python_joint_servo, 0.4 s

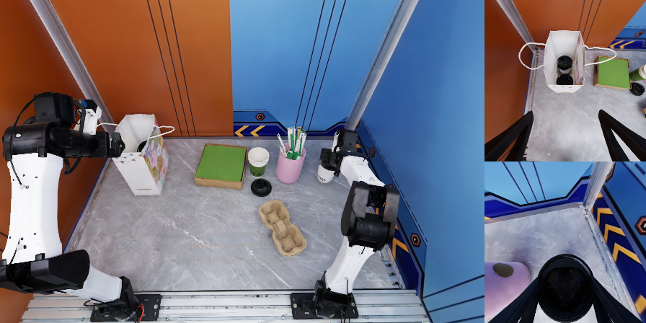R joints -13 107 81 -21 0 0, 495 -423 136, 67 -16 -73, -23 -97 1, 68. L joints 8 86 115 -79 5 6, 344 342 368, 65 2 -76, 2 -100 0, 94. Camera -137 -47 858, 65 -1 -76, -1 -100 0
right.servo_j([-0.231, 1.865, 1.405, -0.362, 0.007, -0.002])
right.gripper.move(0.068)
left.servo_j([0.145, 1.507, 2.009, -1.370, 0.090, 0.097])
left.gripper.move(0.094)

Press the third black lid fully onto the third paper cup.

right.servo_j([-0.231, 1.853, 1.409, -0.346, 0.003, 0.001])
right.gripper.move(0.063)
left.gripper.move(0.093)
